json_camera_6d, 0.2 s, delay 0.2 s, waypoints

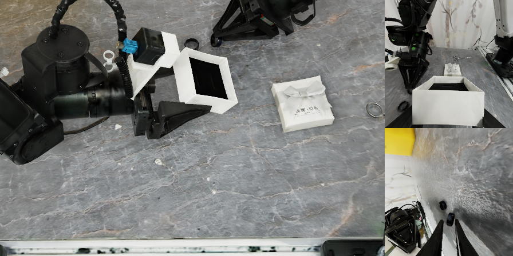R 52 -151 802, -76 38 53, 63 20 75, 20. L 4 -55 692, 96 -9 25, 20 88 -42, 68. Camera 692, -2 -42 -91
{"right": {"position": [0.052, -0.151, 0.802], "rotation": [-0.181, -0.902, 0.392, 0.627, 0.201, 0.753], "gripper": 0.020}, "left": {"position": [0.004, -0.055, 0.692], "rotation": [0.180, -0.457, -0.871, 0.196, 0.884, -0.424], "gripper": 0.068}}

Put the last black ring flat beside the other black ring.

{"right": {"position": [0.069, -0.145, 0.803], "rotation": [-0.181, -0.884, 0.431, 0.625, 0.234, 0.744], "gripper": 0.019}, "left": {"position": [0.004, -0.055, 0.692], "rotation": [0.174, -0.468, -0.866, 0.198, 0.878, -0.435], "gripper": 0.064}}
